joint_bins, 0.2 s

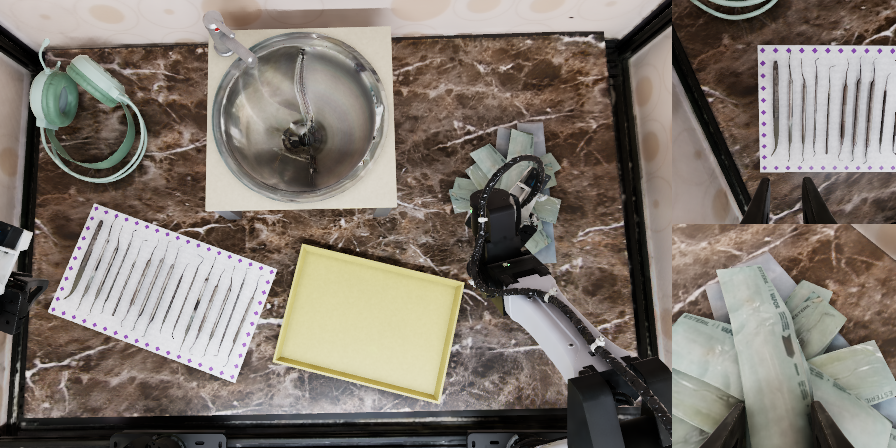R joints 13 111 54 3 32 34, 433 -295 28, 60 -40 -69, -53 -85 3, 45. L joints 39 96 79 -64 16 58, 292 481 151, 30 -12 -95, -34 -94 1, 20. Camera 282 2 885, 13 1 -99, -1 -100 -2

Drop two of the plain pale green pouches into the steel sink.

128 116 142 100 128 128 76 128 128 128 128 128 128 56
